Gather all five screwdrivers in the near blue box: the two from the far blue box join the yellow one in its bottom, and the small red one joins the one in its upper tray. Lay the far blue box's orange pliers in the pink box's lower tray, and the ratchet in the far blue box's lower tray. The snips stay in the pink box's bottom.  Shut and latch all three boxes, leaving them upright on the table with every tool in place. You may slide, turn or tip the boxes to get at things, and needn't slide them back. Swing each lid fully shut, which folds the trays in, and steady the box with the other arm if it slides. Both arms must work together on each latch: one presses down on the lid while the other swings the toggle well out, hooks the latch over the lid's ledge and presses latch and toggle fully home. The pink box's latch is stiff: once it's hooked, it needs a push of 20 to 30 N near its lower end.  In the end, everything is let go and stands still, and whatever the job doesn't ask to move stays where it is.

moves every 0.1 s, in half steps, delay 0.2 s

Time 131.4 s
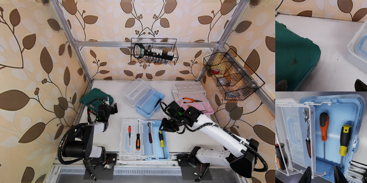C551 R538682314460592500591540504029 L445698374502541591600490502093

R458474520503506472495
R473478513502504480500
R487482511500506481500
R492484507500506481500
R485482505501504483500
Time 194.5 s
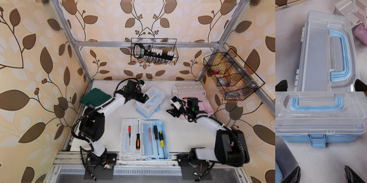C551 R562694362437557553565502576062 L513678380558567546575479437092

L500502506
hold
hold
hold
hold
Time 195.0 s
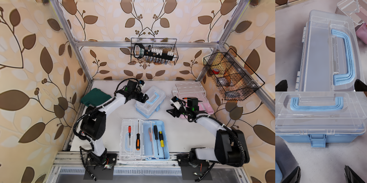C551 R562694362437557553565502576062 L513680382558567546575478438092

hold
L514522510
L527538518
L532546521498502501500
L533544517
L530530513
L532518513
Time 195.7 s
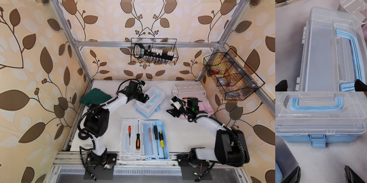C551 R562694362437557553565502576062 L515686385557568545575478438092

L522510510
L519512506
L515514506
L516516505
L514514504
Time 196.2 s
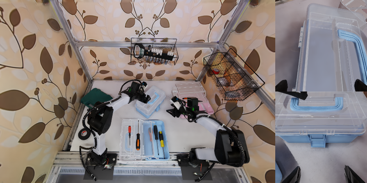C551 R562694362437557553565501576062 L518689387558568545574479436092

L514514504
L514512504
L515514506
L513514502
L511512501
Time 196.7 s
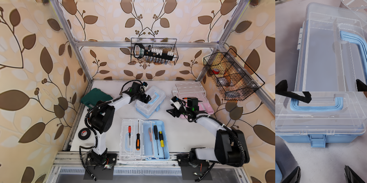C551 R562694362437557553565501576062 L519692389558567545574479436092

L508510497
L507510496499498503471
L507510496499498503471
L501512497499496504485
L499510498499496503485
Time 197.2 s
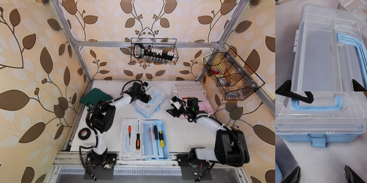C551 R562694362437557553565501576062 L521692389560567545573478435080

L497510499499496503485
L497512499
L497510499
L496510499
L496510499
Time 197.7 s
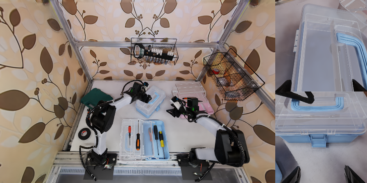C551 R562694362437557553565501576062 L522692389559567545574478436080

L496510499
L496510499
L496510499
L496510499
L496510499
L496510499
L497510499
L485502511
L473496526499502503490
L456496544
L440496556
L440496547
R489510504503502503500 L444498540499504503490
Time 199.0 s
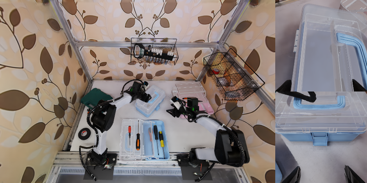C551 R562694362437557553565501576062 L520692392560566545573478436080

R478518505506504506500 L453500530497506503490
R473524507507504508500 L460502526497508503490
R478512509506504506500 L466502518497506503490
R482500516510506505500 L473502509497504503490
R485494520512506504500 L478502503497504503490
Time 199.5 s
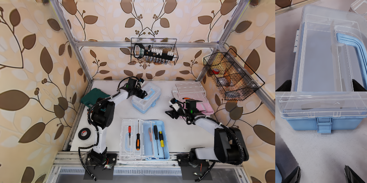C551 R560698361436555553565503576062 L513692400560566545573478435080

R484502514509506503500 L479502501
R485506511508506504500 L479502501497504503490
R485504511508506504500 L479502501497502503490
R485502513508506504500 L483502499
R485500513508506504500 L487502498
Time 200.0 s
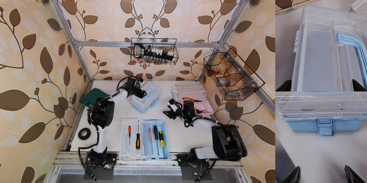C551 R557700363435552556566502575062 L512692401560566545572478435080

R491498511507506502500 L493502498
R494496508504504501500 L497502497
R499494509 L497502497
R498494507
R497496505
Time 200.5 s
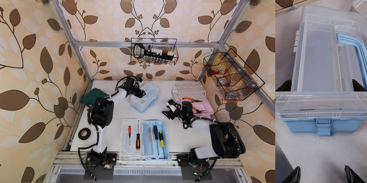C551 R555701363435549558567502574062 L510692401561566544572479434080

R497496505
R497496505
R499496504
R499496504
R499496503
R499496503
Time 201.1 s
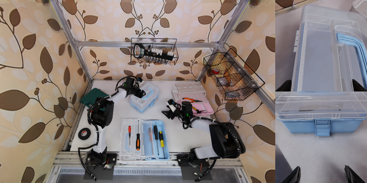C551 R555701364436549559568501573062 L510692401560566544572479434080

R499496503
R501496502
R501496502
R501496502
hold
R501496502
R501496502
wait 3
R482508516 L496512495495498504490
R465516533 L491524492492498507490
R454522545 L488534489490496508490
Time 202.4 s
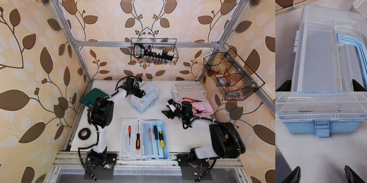C551 R555700364436549559568501573062 L510692401560566544572479434080

R458518544 L485542488489496510490
R469510540504504501500 L485546486487496511490
R480502528505504503500 L485546486487496511490
R490500516504504501500 L480556484484494514490
R498500507 L479564482482494515490
